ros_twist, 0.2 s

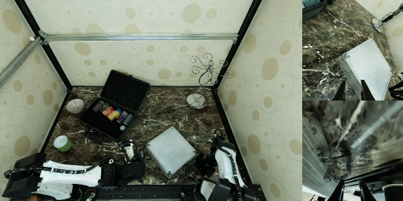R 104 -287 54, -6 39 -92, -79 -58 -19, 25. L 162 -20 132, 74 -42 -52, -5 -81 58, 24. Camera -120 -54 892, 64 -1 -77, -1 -100 1

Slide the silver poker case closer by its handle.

right_twist: {linear: {x: 0.001, y: 0.021, z: -0.047}, angular: {x: -0.02, y: 0.00, z: 0.01}}
right_gripper: {position: 0.025}
left_twist: {linear: {x: 0.000, y: 0.000, z: 0.000}, angular: {x: 0.00, y: 0.00, z: 0.00}}
left_gripper: {position: 0.024}
